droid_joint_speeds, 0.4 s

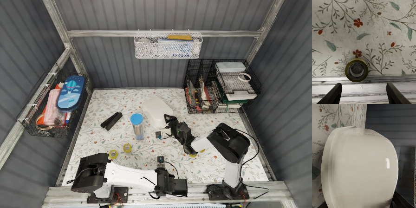R joints 41 110 40 59 12 -88, 383 -10 97, 85 47 -21, 19 10 98, 65. L joints -91 91 57 -53 -21 -91, 48 29 57, 34 -6 -94, -1 -100 6, 69. Camera -133 62 889, 63 -1 -77, -2 -100 0

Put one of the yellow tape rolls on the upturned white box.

[0.00, 0.01, 0.00, 0.01, 0.00, 0.01, 0.74, -0.01, 0.01, 0.01, -0.01, -0.01, -0.01, 0.21]
